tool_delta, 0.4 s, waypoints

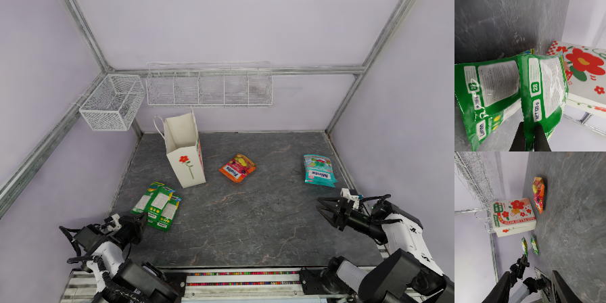R 335 623 266, -75 27 61, 17 96 -21, 45. L -320 705 257, 28 48 83, 3 -87 49, 8. Camera 792, 0 77 64, 100 0 0

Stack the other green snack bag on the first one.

R500500500500500500501 L498475518492495491492
